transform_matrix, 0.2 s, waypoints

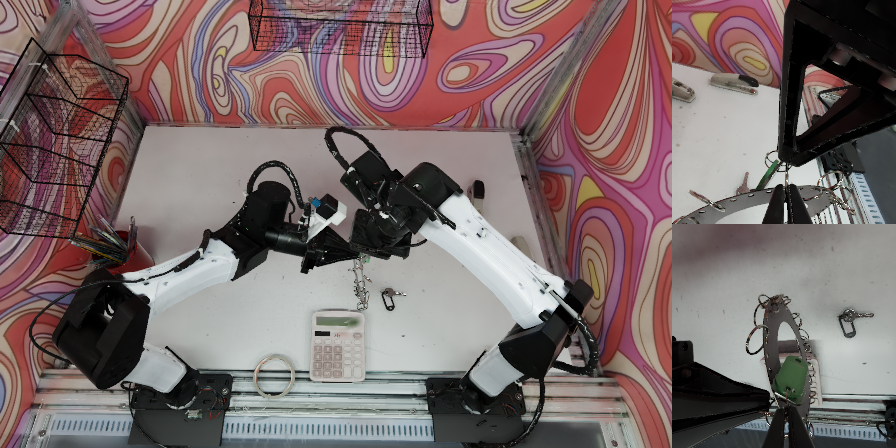R 222 -69 243, 13 19 -97, -16 -96 -21, 2. L 224 -38 221, -13 -97 -22, -95 5 31, 1. Camera -123 -5 932, 50 0 -87, 1 -100 1
right matrix: 0.977 -0.163 0.134 0.222 -0.187 -0.964 0.191 -0.069 0.098 -0.212 -0.972 0.243; gripper: 0.002
left matrix: 0.292 -0.948 -0.125 0.224 -0.248 0.052 -0.967 -0.038 0.924 0.313 -0.220 0.221; gripper: 0.001

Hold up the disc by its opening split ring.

right matrix: 0.982 -0.162 0.100 0.216 -0.178 -0.966 0.190 -0.068 0.065 -0.204 -0.977 0.243; gripper: 0.000
left matrix: 0.292 -0.944 -0.150 0.223 -0.255 0.075 -0.964 -0.038 0.922 0.320 -0.219 0.218; gripper: 0.000
